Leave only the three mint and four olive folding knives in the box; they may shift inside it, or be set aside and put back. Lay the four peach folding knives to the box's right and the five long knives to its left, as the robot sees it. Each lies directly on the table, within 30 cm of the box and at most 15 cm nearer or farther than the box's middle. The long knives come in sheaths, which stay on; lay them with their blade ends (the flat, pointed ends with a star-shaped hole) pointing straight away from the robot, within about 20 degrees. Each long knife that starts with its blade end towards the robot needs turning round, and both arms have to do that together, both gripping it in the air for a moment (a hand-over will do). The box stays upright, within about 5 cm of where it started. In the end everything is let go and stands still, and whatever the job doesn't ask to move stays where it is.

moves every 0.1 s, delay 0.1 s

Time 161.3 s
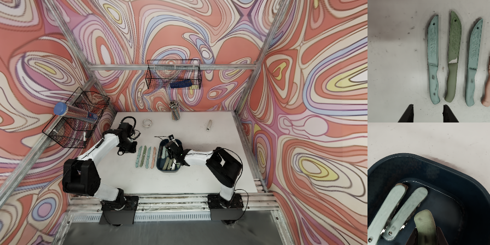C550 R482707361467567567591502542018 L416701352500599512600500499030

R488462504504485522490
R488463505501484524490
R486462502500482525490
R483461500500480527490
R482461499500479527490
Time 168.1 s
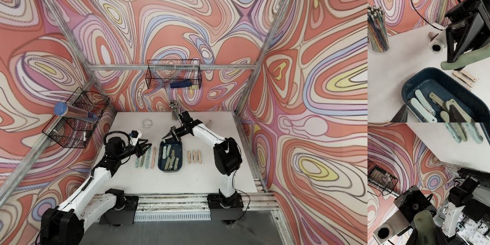C550 R470669356409533474542558430018 L452669352577525559563484424042

R505484494466501498490 L525460496525515487500
R506483494466501498490 L524458494526514487500
R506482494466501498490 L523457493526514487500
R506483495467500498490 L520459492525513488500
R506484495469500498490 L518462491523512488500
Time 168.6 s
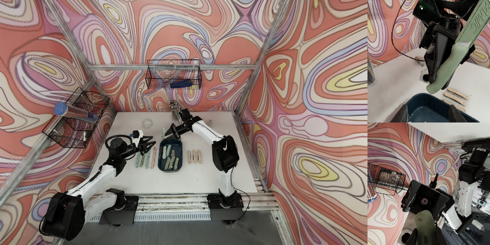C550 R471664356409525466541530414018 L460662353586504550550493414042

R506486496472500499490 L515465489521510490500
R506487495475500499490 L513468489519509491500
R505489496481500499490 L509473489515507493500
R504492497486499499490 L506479490512505495500
R504494497490499499490 L504483491509504497500
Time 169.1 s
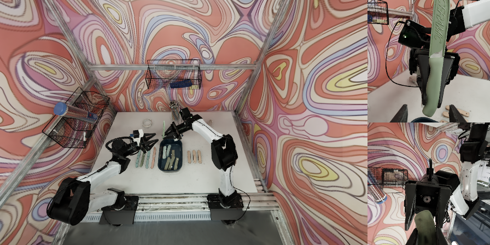C550 R471661356409518462540512409018 L463656352590490543544502410042

R504495497492499500490 L503487492507503498500
R505496497493500500490 L503491493505503498500
R505495497493500500490 L503491493505502499500
R504496497494500500490 L502493494504502499500
R503497497496500500490 L501496496
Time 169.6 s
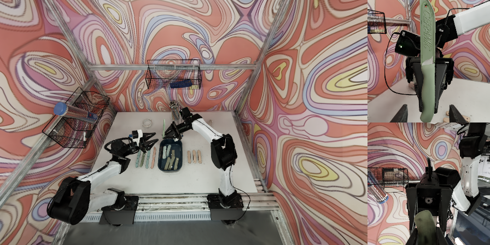C550 R472660356409516461540508409018 L464653351590486541542505409042

R502498497 L500497498
R501499498
hold
hold
hold
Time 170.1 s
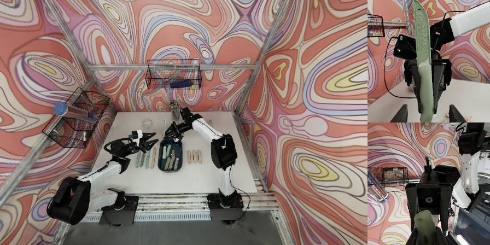C550 R472660356409515461541505409018 L464653350591485540541507409042

L508502505
L515502509
L519503512
R500498499 L512499515
R500498499 L509493515503496499500
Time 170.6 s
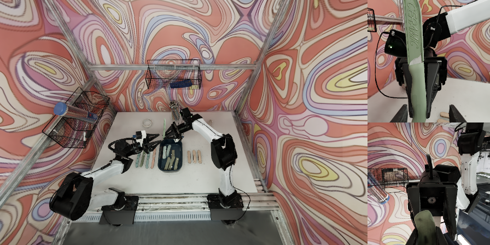C550 R472661355409515460541504409018 L470656351592487537538503407042

R500497500 L508491514504496499500
R500496500 L509492513504497499500
R500497500 L508494514503497500500
R500497500 L506494513503497500500
L507493512503497500500
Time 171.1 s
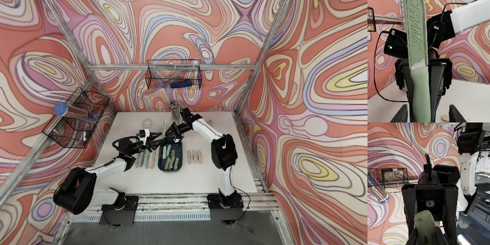C550 R472660355409515461540504409018 L473655353592487538538504408042

L507493511503497500500
L508494511502497500500
L505495511502497500500
L503497510502497500500
L501498509
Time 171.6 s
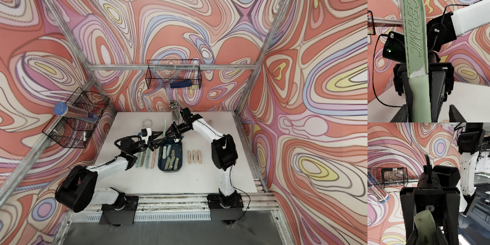C550 R472660355409515461540505409018 L475654354591486538539505408042

L501497509
L501496508502498500460
L501496508502498500460
L501497504502499501480
L501497502502500501483
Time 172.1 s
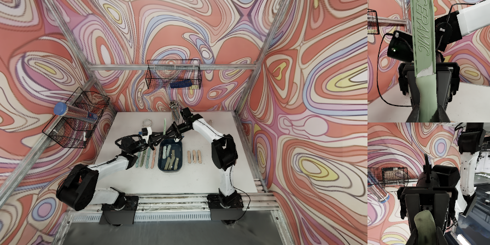C550 R472660355409515461540505409018 L475654356591486540541505409018

L501497501501500500483
L500498501501500500483
L500498500
L500498500
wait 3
R500501500500500499514
R500501500500500499513
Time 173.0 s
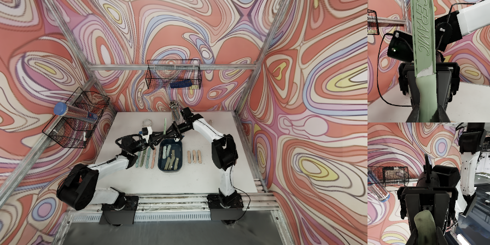C550 R473660356409515461540506408019 L475654356591486540541506409018

R500502501500500499512
R499503501
R499503501
R499503501
R506503503 L488503496
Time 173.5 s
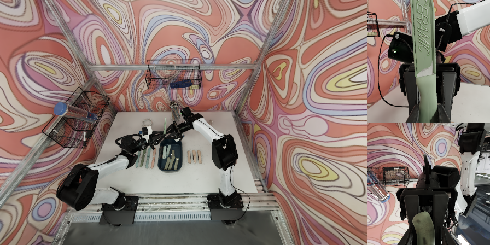C550 R473659356409516461540506408030 L475653356591486539541507409018

R512502506501499499500 L476505493
R513508505503498497500 L465513490495497503490
R513516502504497494500 L460519488490495505490
R511522497501497493500 L470519488489496506490
R504526492504495491500 L474529491484494508490
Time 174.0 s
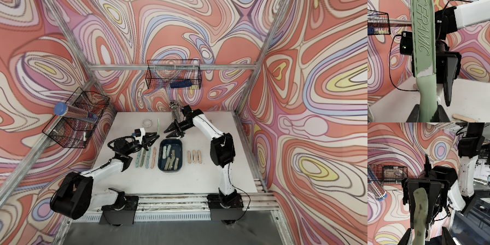C550 R475659357411521460543512410030 L463653354588487546547507412018

R499529489506494489500 L475542495478492511490
R495531488510493488500 L471551497473489513490
R493533487511492488500 L470554497472488514490
R492533488512491488500 L469557497470487514490
R494534490512492487500 L468557496470486515490
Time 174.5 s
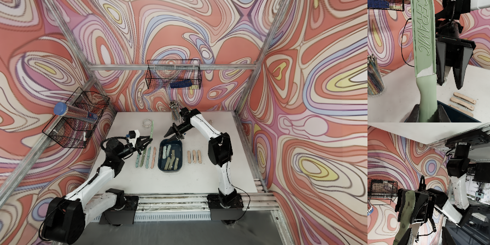C550 R474666353417536457551519416030 L453662352582508557557496418018

R495534493512492487500 L467553496471486515490
R496534494512492487500 L467547495473486514490
R497533494513492488500 L467544494474486514490
R498533494513492488500 L467544491474486514490
R498532495513492488500 L466543490475486514490
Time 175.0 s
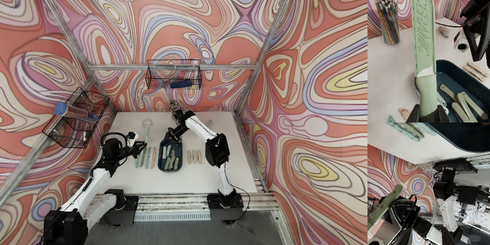C550 R472674349427554457563526426030 L441677352566539564573484434018

R498532496514492488500 L466541490475486514490
R499531498514492488500 L466541490475486514490
R499531499514491488500 L466541489475486514490
R500531500514491489500 L465540488476486514490
R500530501515491489500 L464539488476485514490
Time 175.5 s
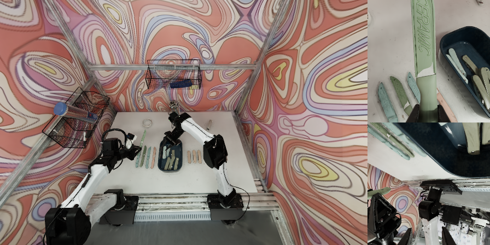C550 R470681347440570461574530439030 L429690351546566560586482453018

R500528502515491489500 L464537488476485514490
R500528502515491489500 L464536488476485514490
R500527503515491489500 L466536488477485513490
R500527504515491489500 L467536487477485513490
R501526505515491489500 L471539487477485513490
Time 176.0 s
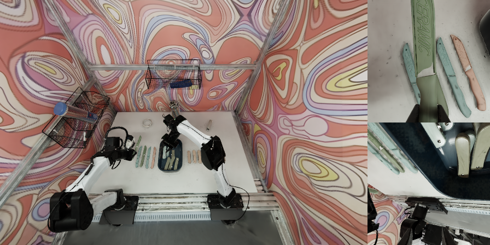C550 R470687346452582469583531454030 L418704349524586545595488472018

R501525506515490489500 L474539488477484513490
R501521506511493491500 L482528490483488510490
R501520506511493492500 L488525490486489509490
R500518507511494492500 L493523491488490507490
R500516506510494493500 L495522492488491506490
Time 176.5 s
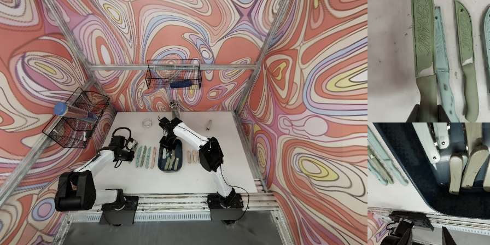C550 R470691346463590477590529468030 L412716348507595529599497487018

R499516506511493492500 L495521494491492504490
R499516506512493492500 L496516496495494503490
R499516507510494493500 L497512497497495502490
R499515507510494493500 L498514494496496501490
R500515508510495493500 L499515491495497501490
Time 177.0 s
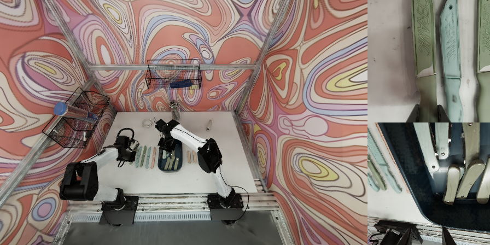C550 R469693346470594485594526479030 L411721349503597525600499492018

R500515508511494492500 L499517489495498500490
R499514507512493492500 L499514487495498500490
R498514508514492491500 L499512486495498500490
R498514509515491490500 L499510486495498500490
R499513510515491490500 L499509486494498500490
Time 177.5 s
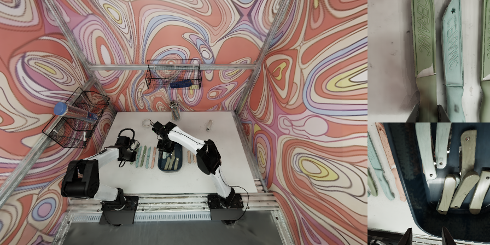C550 R469695346479598496597521492030 L411722350502596526600500492018

R499512510514493491500 L499510485494498500490
R499511511513494492500 L499509485494498500490
R500510510511495493500 L499509486494498500514
R500510509510496493500 L499506489495499500511
R500510508507498494500 L499504492496500500509
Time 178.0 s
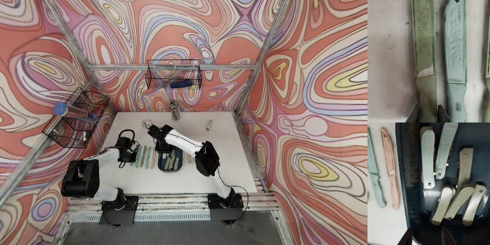C550 R469695347486599507599514503030 L411724348502597524600499494029

R500510507505499496500 L499502494
R500510506503500497500 L499501496
R500509506503500497500
R500509505502500497500
R499508504
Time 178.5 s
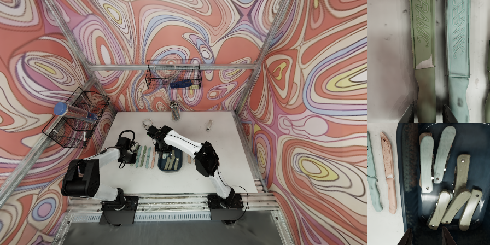C550 R469697348489599510599511504030 L411725346502598521600499494029

R499505502
R498501501
R498498501
R499498501
hold
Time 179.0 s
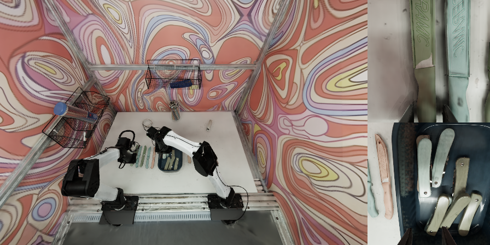C550 R469698349490599511599509505030 L411725346502598521600499494029

hold
hold
R500510500498500501500 L500489498
R499520501497499502500 L499478496
R498535500495498502500 L499464494501499500500
R498547498492498502500 L499453496503499500500
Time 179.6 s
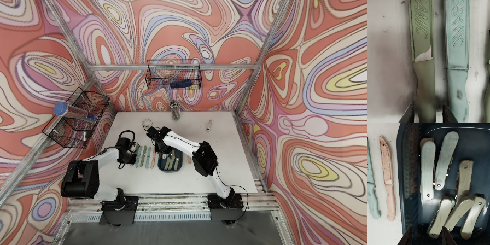C550 R468701349489599511599511506030 L411722344502598519600499493029

R497545498492498502500 L499457497503499500500
R496540500494499503500 L499460504498498500500
R496534500496499503500 L499462511493496500500
R496527499497500503500 L500466515493496500500
R497523498497500502500 L500475515493495500500
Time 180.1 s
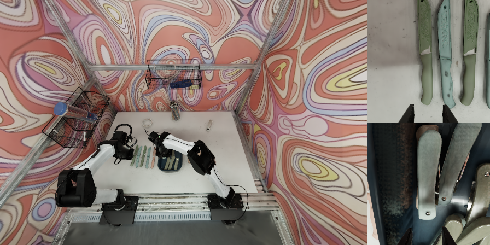C550 R466714349487599507599512508030 L411705349502598520600499494029

R499521497497500501500 L500484511491495500500
R500520497497500500500 L500491506492495500500
R501520496496500500500 L500493503496496500500
R502517496496500500500 L500494498498497500500
R502514496497500500500 L500494498
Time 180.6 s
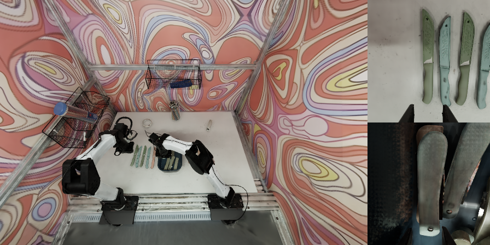C550 R465719350487599507599513508030 L411703352501599512600499497029

R502511496497500500500 L500494501
R503510496497500500500 L500494503
R503510496497500500500 L500494504
R503510496497500500500 L500496503
R503508496497500500500 L500498501
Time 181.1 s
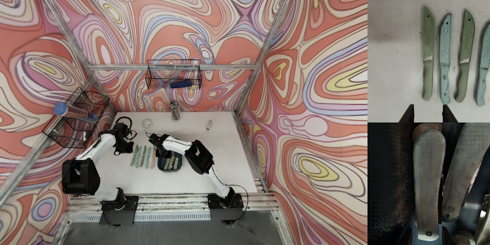C550 R465720349486599506599513508030 L411701352501599512600499499029

R502505497
R501503498498500500469
R501501499499500500469
R502501500499500500479
R502501500500501499479
